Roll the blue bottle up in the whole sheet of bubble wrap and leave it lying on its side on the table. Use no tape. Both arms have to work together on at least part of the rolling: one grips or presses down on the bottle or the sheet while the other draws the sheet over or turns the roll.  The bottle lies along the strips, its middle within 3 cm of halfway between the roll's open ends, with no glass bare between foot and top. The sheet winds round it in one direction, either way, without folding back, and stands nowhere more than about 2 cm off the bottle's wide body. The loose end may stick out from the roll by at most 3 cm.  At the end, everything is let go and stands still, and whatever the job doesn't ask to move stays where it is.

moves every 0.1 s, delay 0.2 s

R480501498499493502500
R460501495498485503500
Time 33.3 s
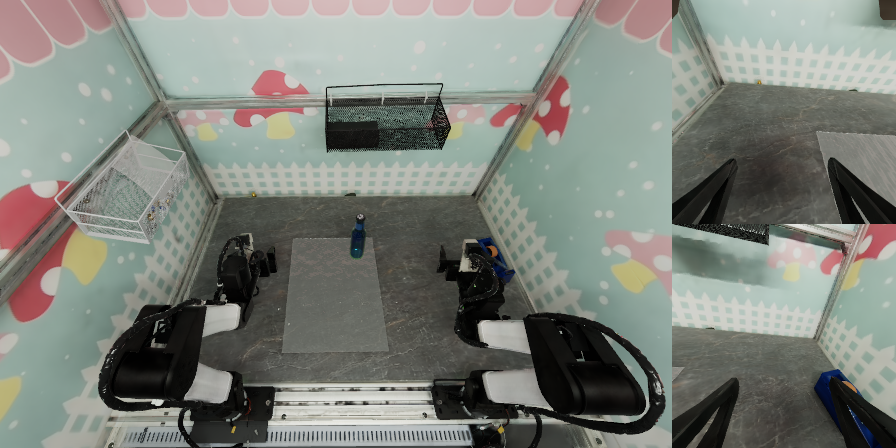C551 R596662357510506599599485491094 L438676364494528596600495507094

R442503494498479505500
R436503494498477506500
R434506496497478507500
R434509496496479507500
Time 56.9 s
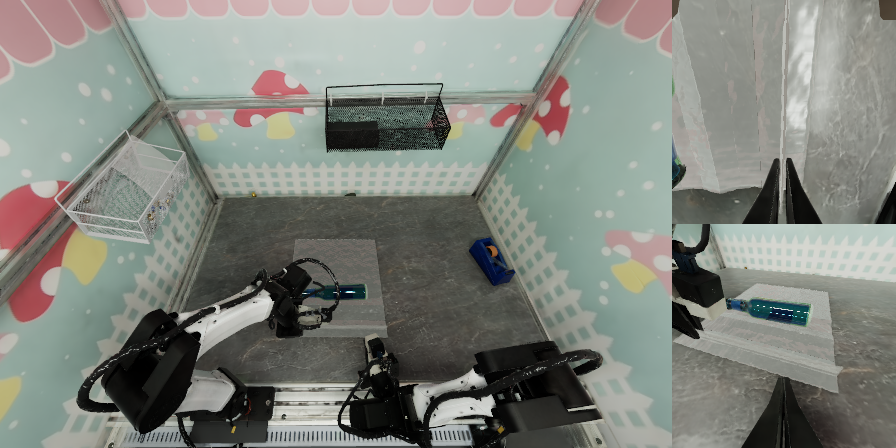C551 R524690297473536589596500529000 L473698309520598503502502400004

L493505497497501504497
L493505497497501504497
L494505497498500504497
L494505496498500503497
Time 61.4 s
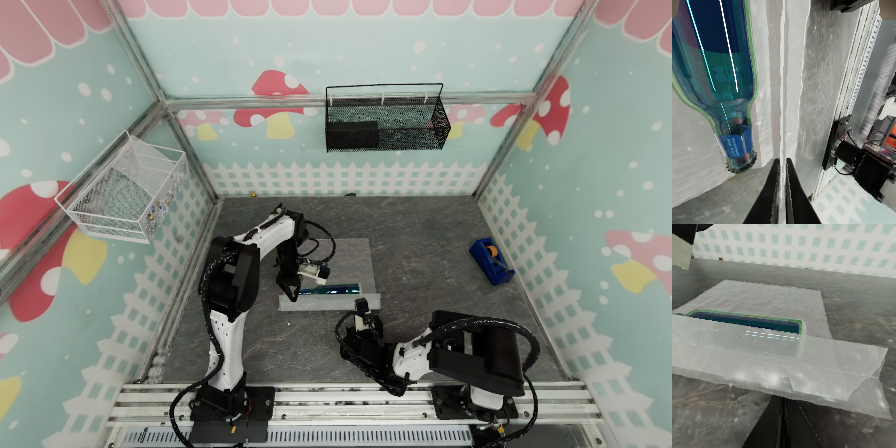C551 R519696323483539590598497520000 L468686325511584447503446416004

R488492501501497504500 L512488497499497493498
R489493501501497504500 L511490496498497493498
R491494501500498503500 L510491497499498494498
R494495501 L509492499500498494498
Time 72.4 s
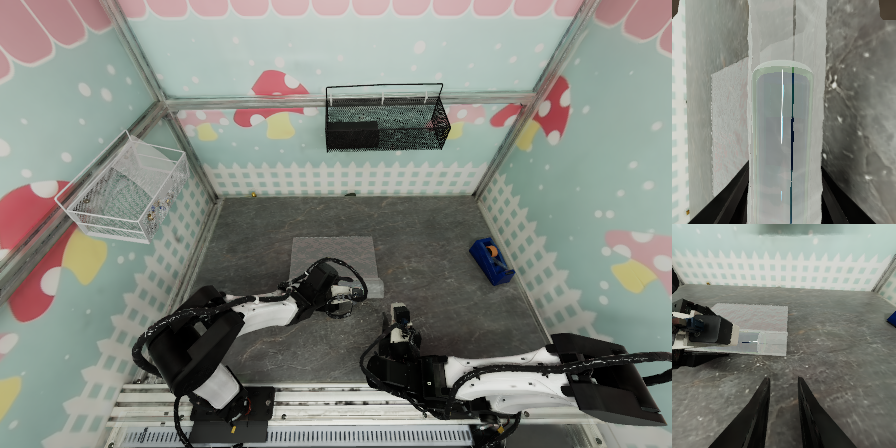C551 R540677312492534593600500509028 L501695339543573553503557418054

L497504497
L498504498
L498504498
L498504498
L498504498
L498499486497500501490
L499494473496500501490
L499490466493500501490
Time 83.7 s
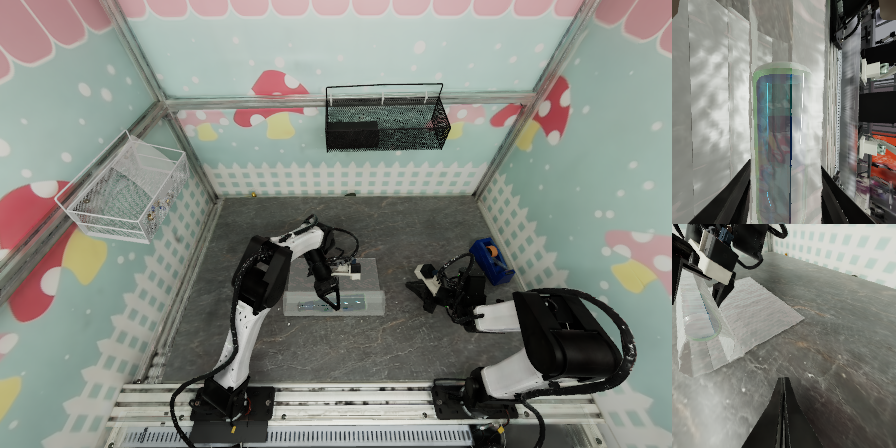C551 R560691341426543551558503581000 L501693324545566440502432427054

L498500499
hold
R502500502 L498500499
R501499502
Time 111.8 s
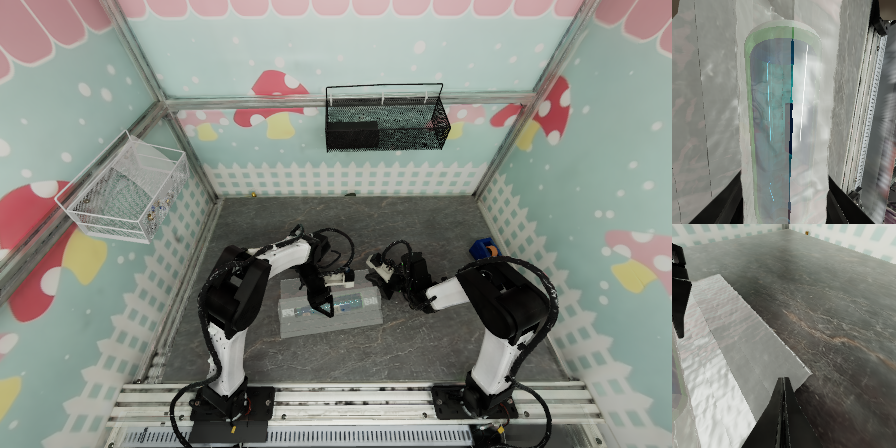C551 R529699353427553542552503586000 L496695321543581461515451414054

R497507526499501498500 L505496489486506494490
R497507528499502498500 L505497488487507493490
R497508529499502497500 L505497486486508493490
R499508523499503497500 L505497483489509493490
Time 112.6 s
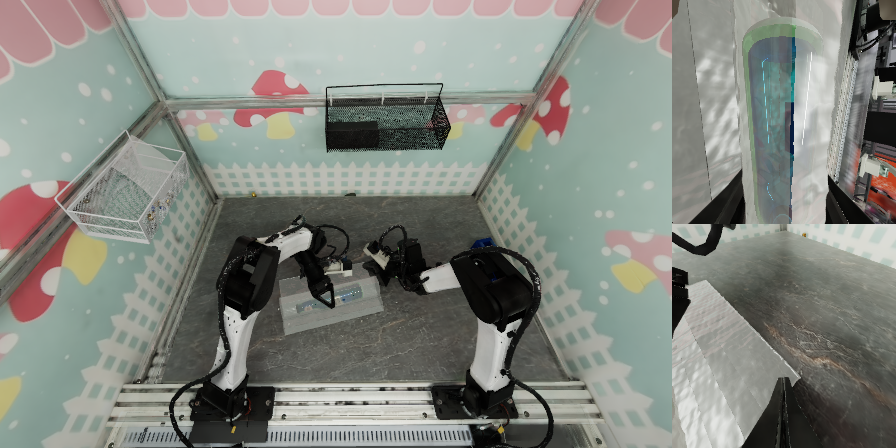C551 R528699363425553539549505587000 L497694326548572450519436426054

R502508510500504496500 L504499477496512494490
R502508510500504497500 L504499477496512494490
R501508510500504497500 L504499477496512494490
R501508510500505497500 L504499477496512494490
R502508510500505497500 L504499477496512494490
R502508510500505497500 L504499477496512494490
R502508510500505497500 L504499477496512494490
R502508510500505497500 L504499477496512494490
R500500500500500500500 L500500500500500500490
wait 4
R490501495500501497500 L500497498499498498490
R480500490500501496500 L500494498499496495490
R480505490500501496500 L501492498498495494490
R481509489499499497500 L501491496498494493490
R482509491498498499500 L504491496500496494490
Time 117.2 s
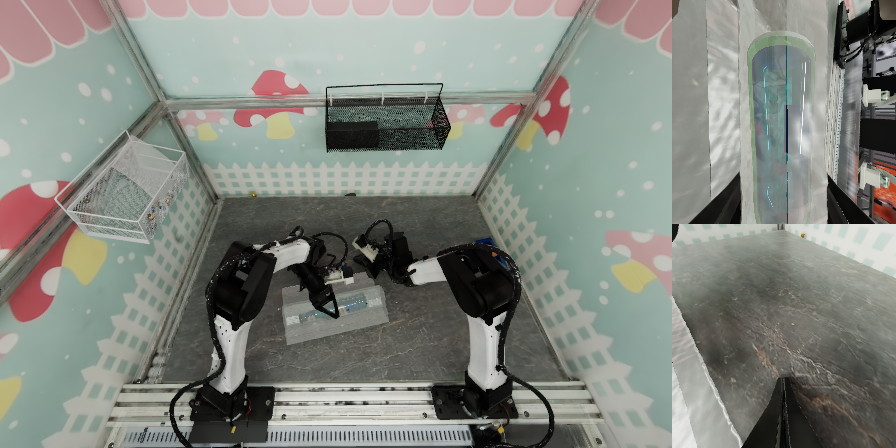C551 R520699370427554541550501587000 L500694318557566452516433427054

R502505498 L498501497497499503490
R502505498 L498501497497499503490
R502505498 L498501497497499502490
R502505498 L498501498498499502490
R502505498 L498501498
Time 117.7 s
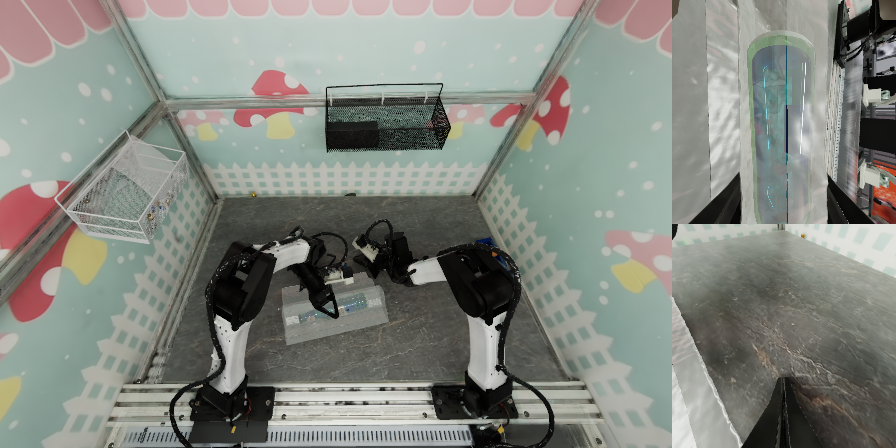C551 R520699370426554541549502587000 L500694318557566451517433428054

R502505498 L499501499
R502505498
R502505498
R502505498
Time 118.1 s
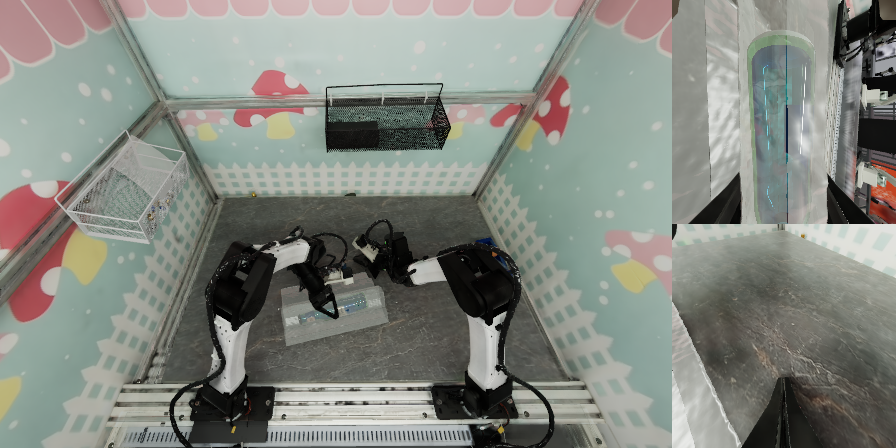C551 R520699370426554541549502587000 L500693318556566451517432428054

R502505498
R502505498
R502505498
R502505498
R502505498
R503496494498500497500
R504487490497500495500
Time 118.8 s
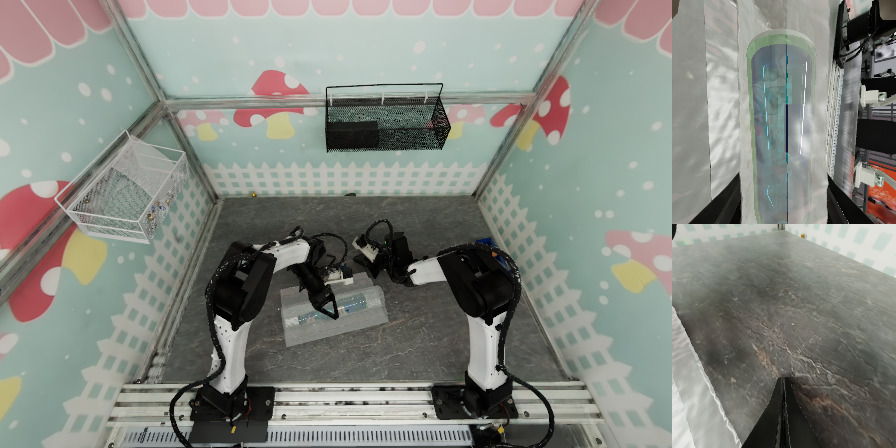C551 R520699370426554541549502587000 L500693317556566451518432429054

R508487477496500495500
R510487466497500497500
R511487455
R510487451
R508486456503500501500
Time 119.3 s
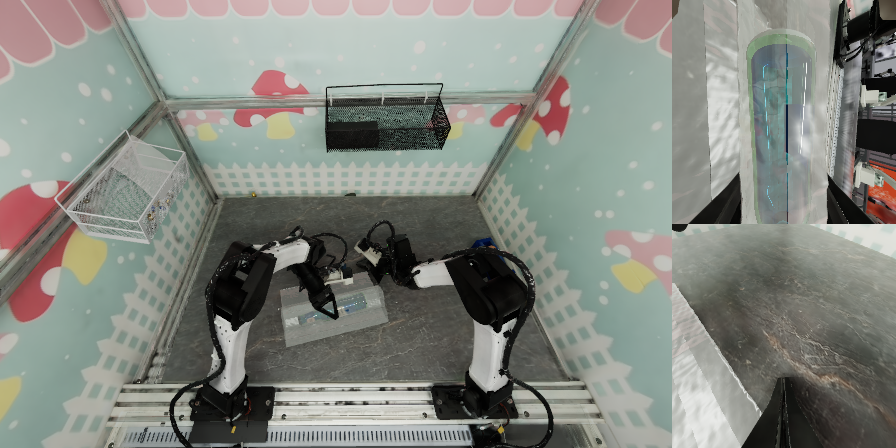C551 R523699363429559538550504586000 L500693317556566451518432429054

R502486459503498502500 L501502504
R494488469502496503500 L501503511503497499490
R488489475501494504500 L503503514504496498490
R484494479500493505500 L503503514504496498490
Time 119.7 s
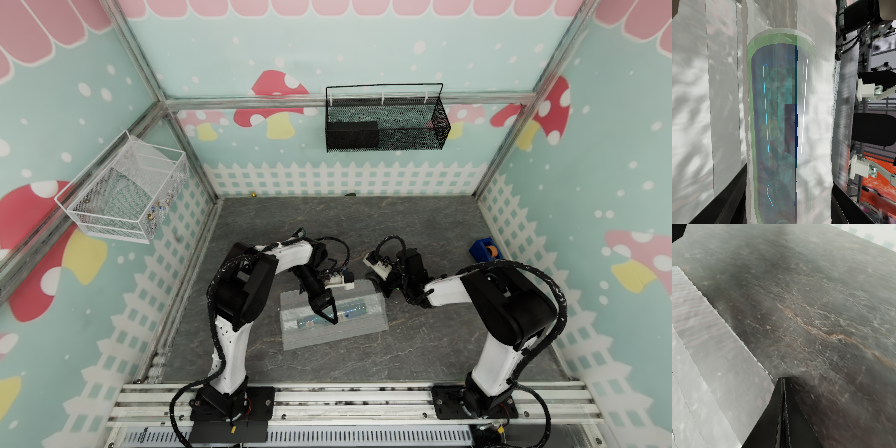C551 R531699353434561543555500584000 L499693313553566446516430431054

R483498478500492505500 L503503514504496498490
R483504478500492504500 L503503514504496498490
R482510478499491504500 L503503514504496498490
R482510478498491503500 L503503514504496498490
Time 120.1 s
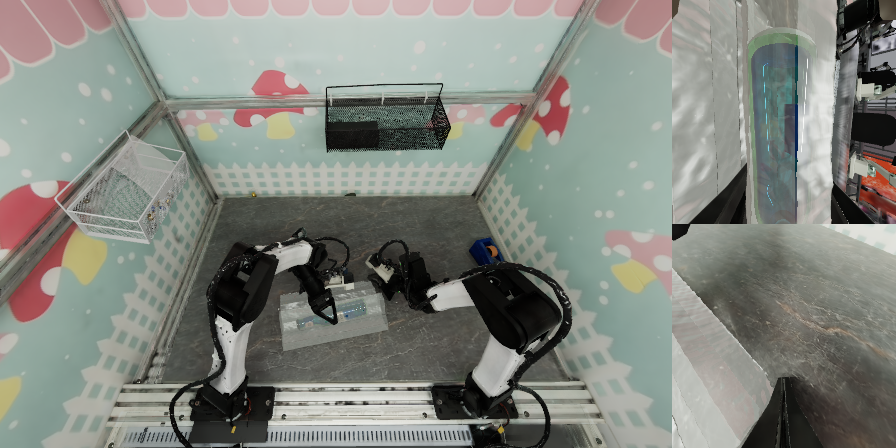C551 R532699352434560546557499582000 L499693313553565446516430431054

R484509476496491502500 L504503514504496498490
R486510474494491501500 L505503513504497498490
R486510473494491500500 L506503513504497498490
R486510473494491500500 L506503513504497498490
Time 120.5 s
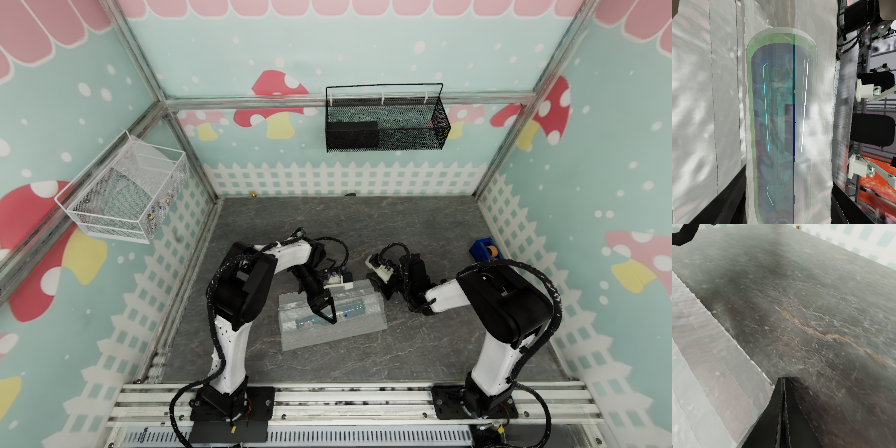C551 R531699353433556548557497582000 L498693313553565446517429431054

R486510473493491500500 L506503513504497498490
R486510473493491500500 L506503513504497498490
R486510473493491500500 L506503513504497498490
R486510473493491500500 L506502513504497498490
R486510473493491500500 L506502513504497498490
R486510473493491500500 L506502513504497498490
R486510473493491500500 L506502513504497498490
R486510473493491500500 L506502512504497498490
R500500500500500500500 L506502513504497498490
L506502513504497498490
L506502513504497498490
R498500496 L505502510503497498490
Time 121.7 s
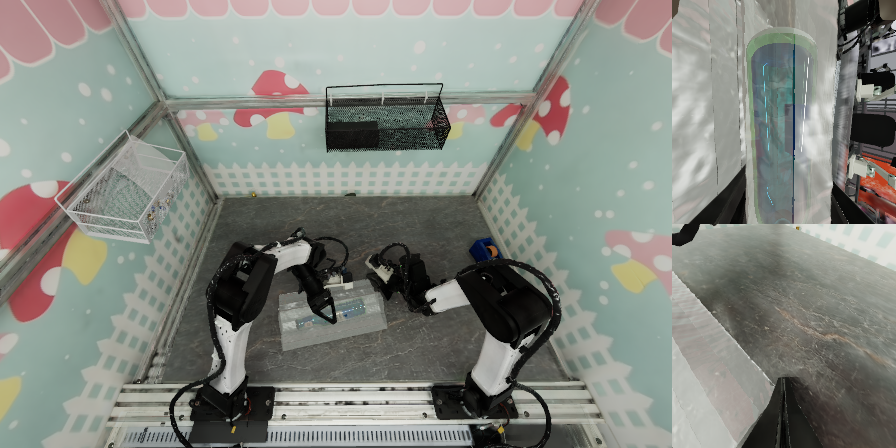C551 R531699353433555549557497582000 L498693314553566446517430431054

R496501494 L504501508502498499490
R495501493 L504500507
R495501492498497500500 L504500507
R495501492498497500500 L504500506
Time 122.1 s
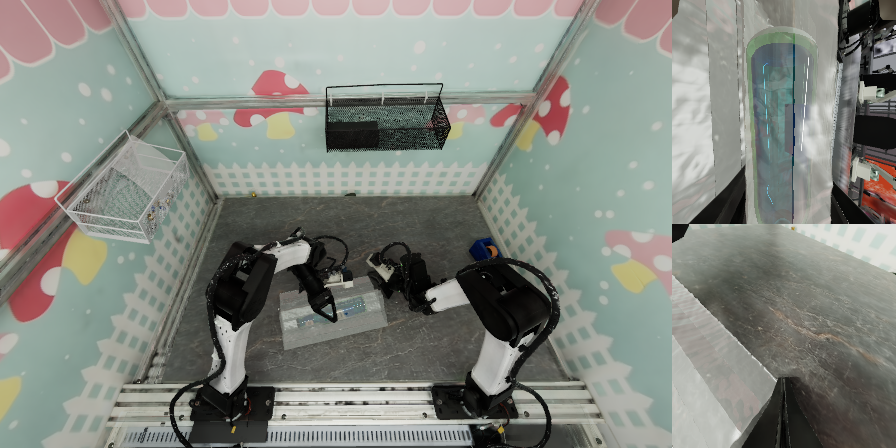C551 R532699355434555551558496581000 L499693315554566448518431430054

R495501492498497500500 L504500506
R495501492498497500500 L503500507
R495500492498497500500 L503500506
R495501492498497500500 L504500506
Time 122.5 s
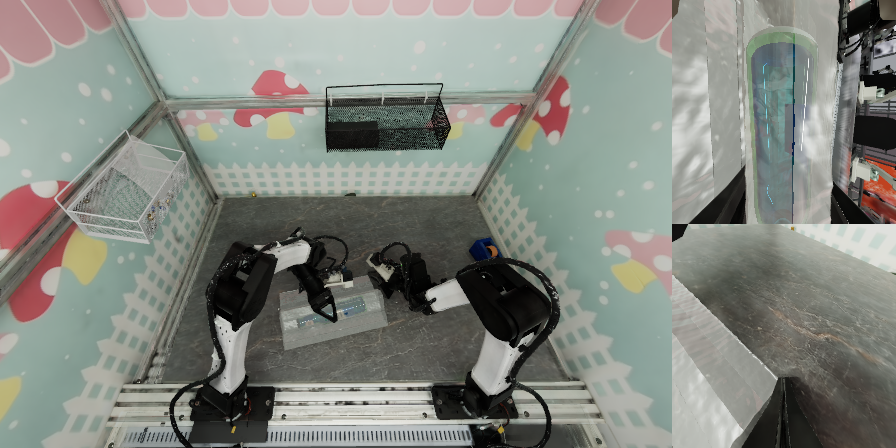C551 R532699355434555551558496581000 L499693315554566448518431430054

R495501492498497500500 L503500506
R496496495498495501500 L503500506
R498492497498493501500 L503500506
R498489500498489501500 L503500506
R497487501499486502500 L502499503
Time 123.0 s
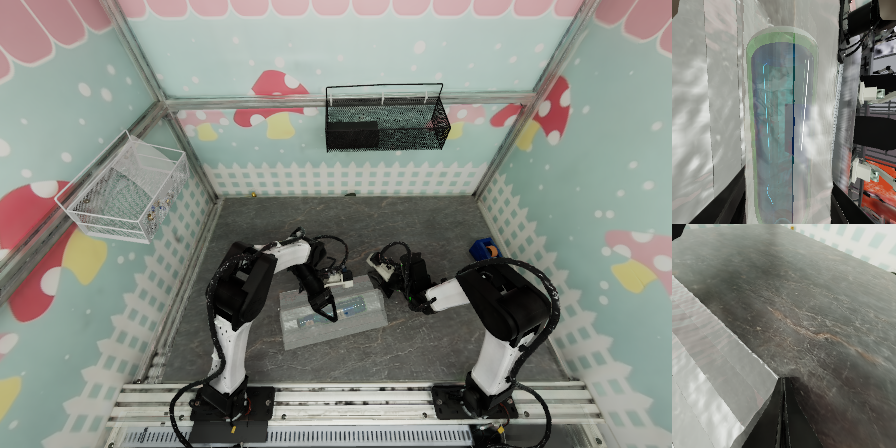C551 R532699355434556550558496581000 L499694316554567449518431430054

R495486503500484503500 L501499499
R494486504501482504500 L499499494499504498490
R490486506502479505500 L497499493498506498490
R489485508503476505500 L496499496498506498490
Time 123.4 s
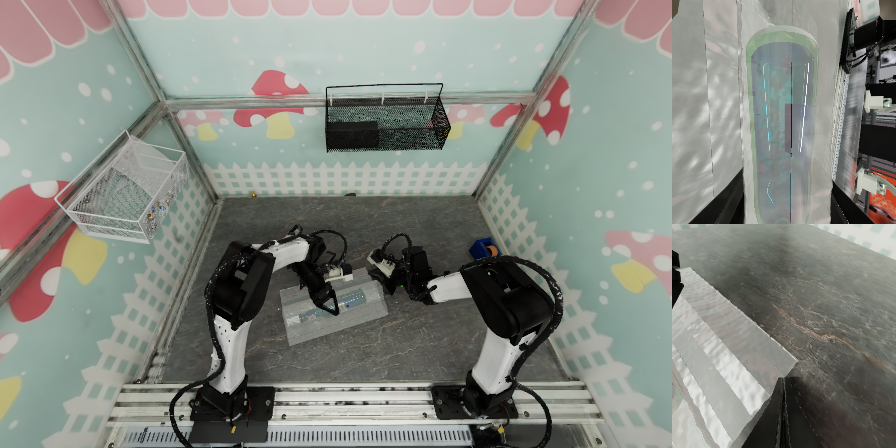C551 R532699356429558540549501587000 L500694320557569454523434429054

R486484508504473506500 L494499501498506498490
R484484506504470507500 L492499504498506498490
R482484504504466508500 L490499506498506498490
R479484500503463509500 L490499507498506498490
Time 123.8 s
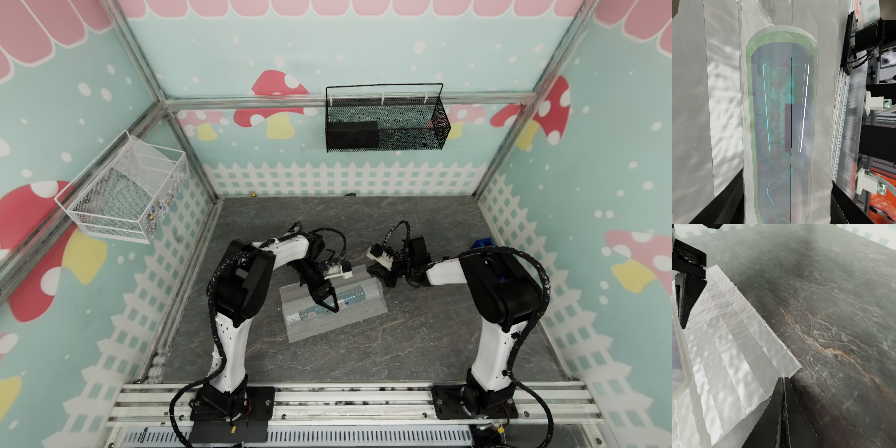C551 R530699360421557523531506595000 L499694323557569455523434429054

R483484495503471508500 L493499500498507498490
R488484488503481508500 L497499492498508498490
R492484484502489507500 L499499487498508498490
R492484489502492507500 L501499485498508497490
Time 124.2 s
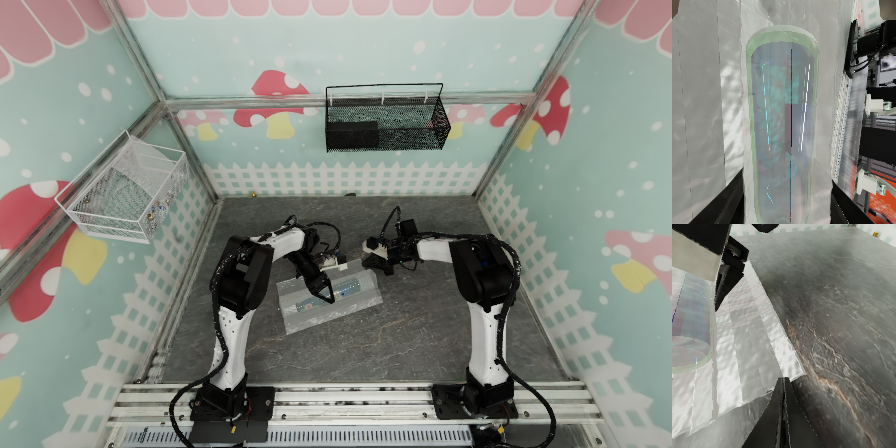C551 R527699364416554500504506600000 L496694329557569456525434429054

R491484493503494506500 L502499486498507497490
R490484495503495506500 L502499487498507497490
R490484498503496505500 L503499488498506497490
R491485501504497505500 L503499490498505497490
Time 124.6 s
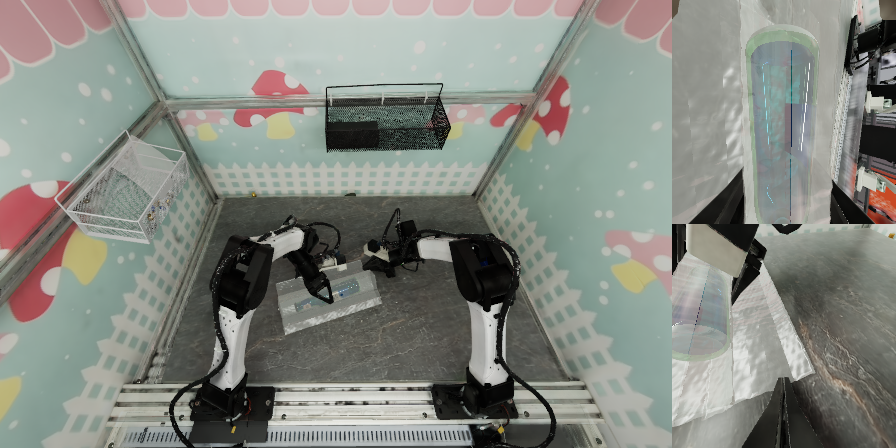C551 R527699361416553495499507600000 L495694329556569454524434429054

R492486504505498504500 L504499492499504497490
R500489510506501502500 L502499495499502498490
R505491514506503501500 L500499499
R506492513506503500500 L499499501
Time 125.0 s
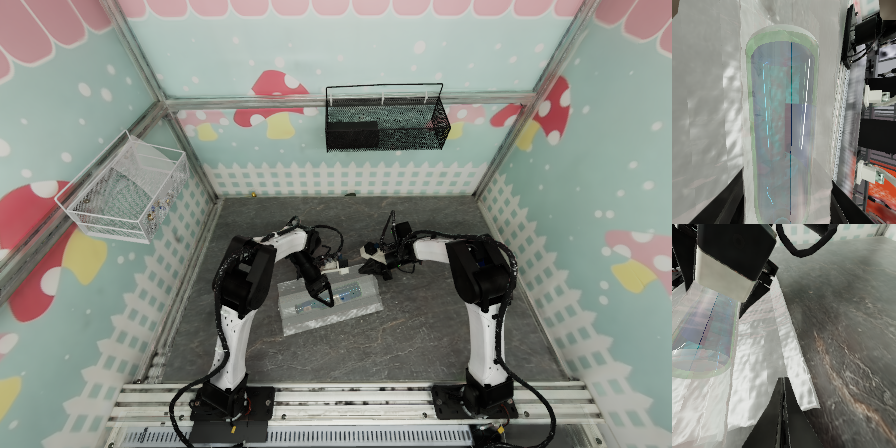C551 R523698357414549489493510599000 L496694326555568451520433429054

R505493511505503500500 L499499501
R504494508503502499500
R502495505
R501497503
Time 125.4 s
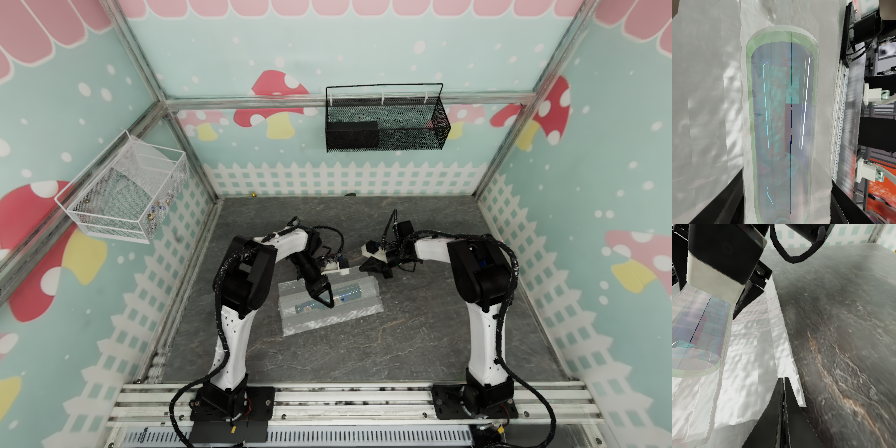C551 R524697359413549492494506600000 L496694326554568450519433429054

R500499502
hold
hold
hold
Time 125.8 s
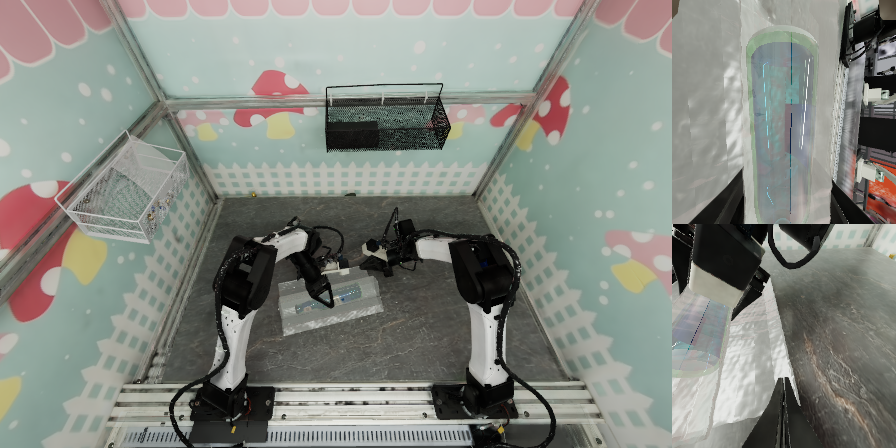C551 R524696360413549493494504600000 L496694326554568450519433429054

hold
hold
hold
hold
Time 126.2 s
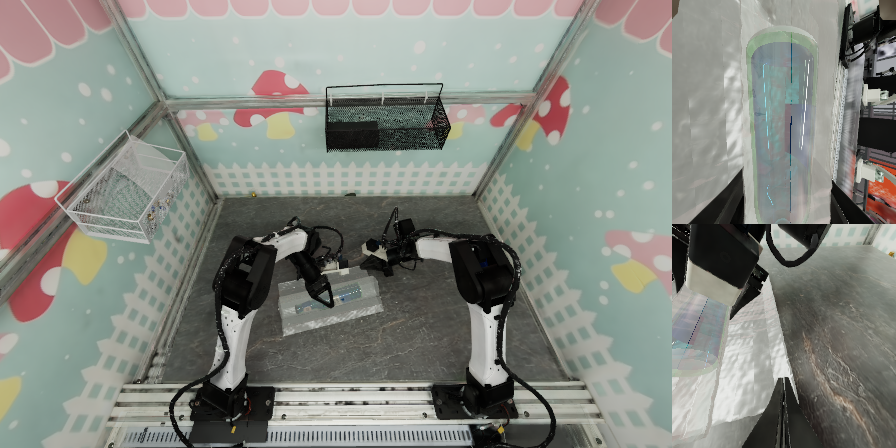C551 R524696361414550493495505600000 L496694326555567450519432429054

hold
R499502494
R499504489
R499508486
R499512486
R497515489
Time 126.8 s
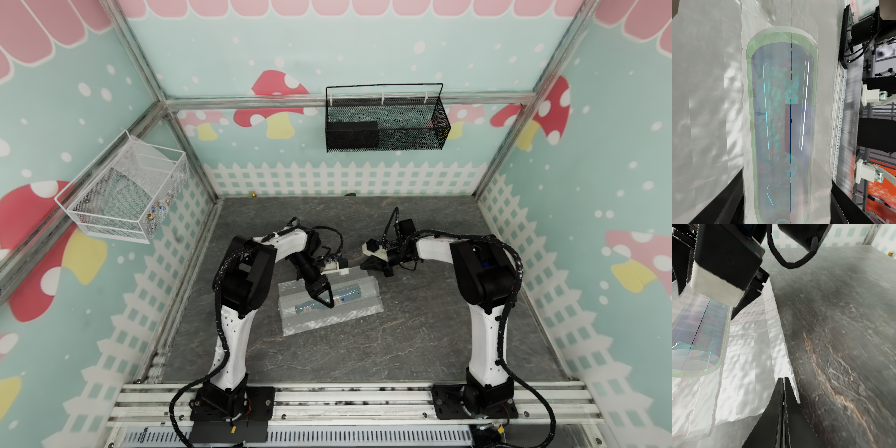C551 R524695360413550494496505600000 L496694326555567450518432429054

R495516492
R495518494
R495521494
R497521494
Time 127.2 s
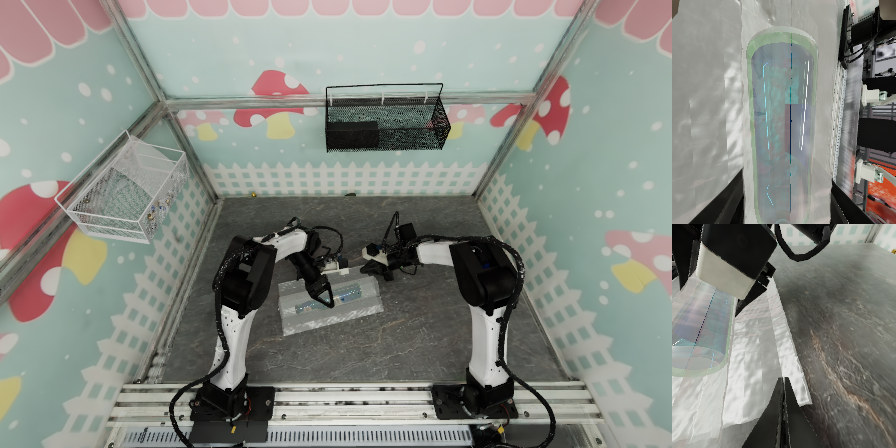C551 R524697358413550495496504600000 L496694326556567450518432429054

R498521493
R499521492497499499500
R500522491496499499500
R500522490495499499500
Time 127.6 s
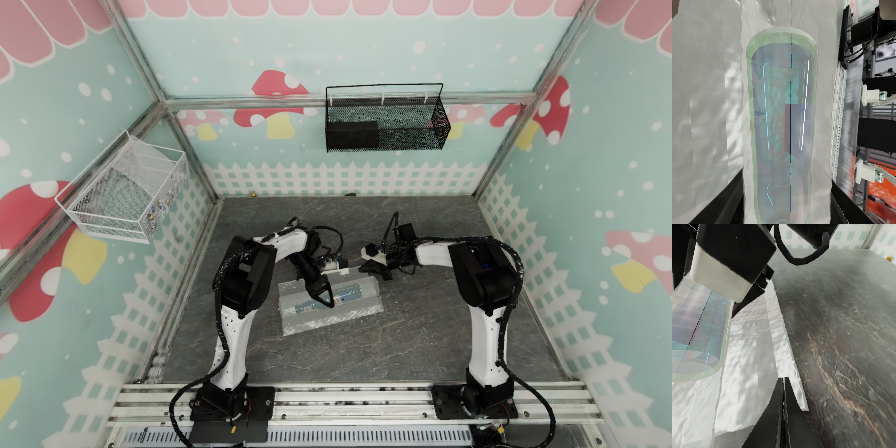C551 R523697359413549496496501600000 L496694326556567450518432429054

R500522490495499499500
R500519490495499499500
R500514492496500499500
R501514492496500498500
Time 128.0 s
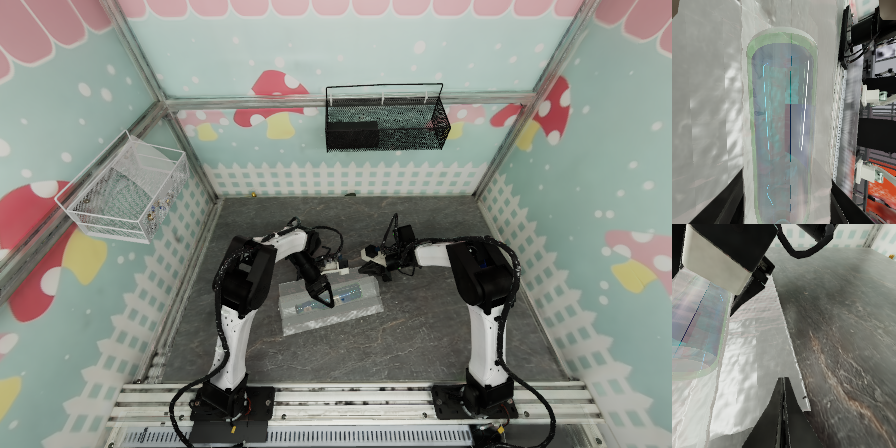C551 R523699358412548496495501600000 L496694326556567450518432429054

R501513494496500497500
R502513494496501496500
R502512494496501496500
R503512495496501496500
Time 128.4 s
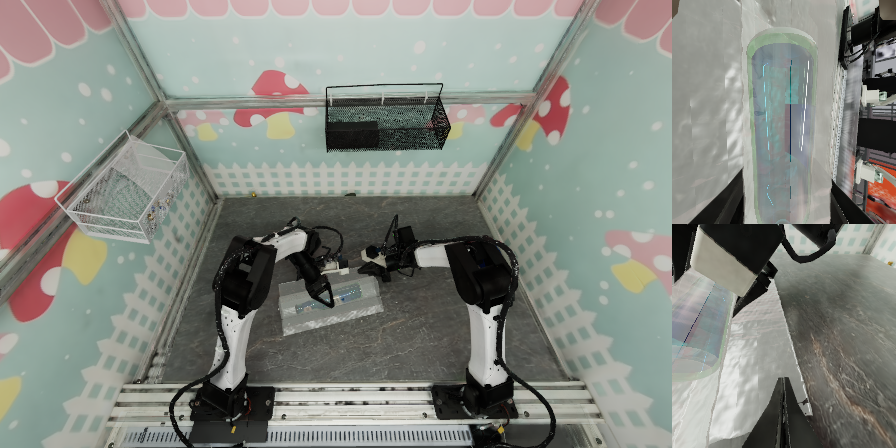C551 R522699358411546495494500600000 L496694326556567450519432429054

R503512495496501496500
R503512495496501496500
R503512495496501495500
R503512495496501495500
R503512495496501495500
R503512495496501495500
R503512495496501495500
R503512495496501495500
R503512496496501495500 L499496500
R503512495496501495500 L500492499
R503512496496501495500 L500490498
R503512496496501495500 L500489497
R503512496496501495500 L500489494
R504512496496501495500 L501489491
R504512496496502495500 L503489484
R504512497497502495500 L505490479
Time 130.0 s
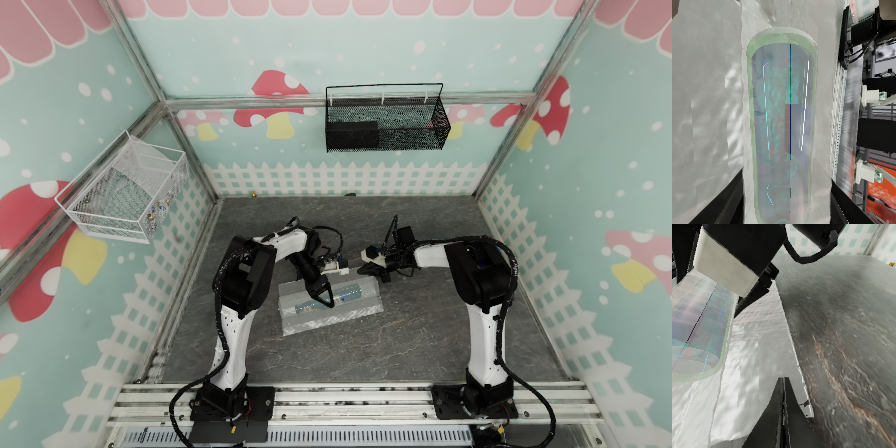C551 R522699357411545494494501600000 L496694326556567450519432429054

R505512498497502495500 L507490474
R505512498497502495500 L508490473
R505512498497502495500 L508490474
R505512498497502495500 L509490475
